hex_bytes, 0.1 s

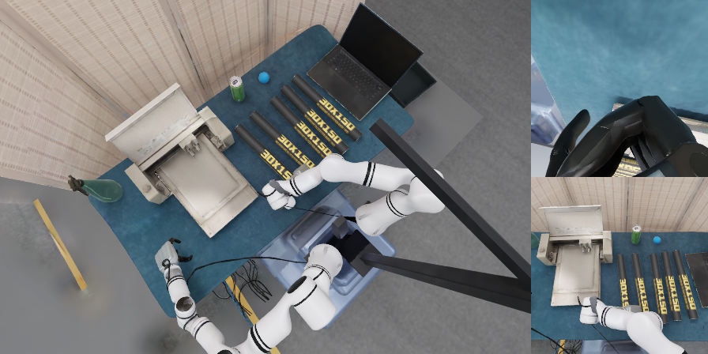R 116 1183 234, -54 83 12, 67 34 66, 76, tips -29 81 129, -37 147 139, -36 83 85, -46 84 66, -63 80 59. L -321 1154 -57, 48 85 23, -69 21 69, 70, tips 8 83 128, 21 142 144, 23 80 81, 36 84 68, 53 80 60. Camera 1258, 0 98 20, 100 0 0

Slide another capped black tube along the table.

7B780588A80A7FB804433800800800800800800800800800800800800800800800800800800800800800359800800800800800800800800800800800800800800800
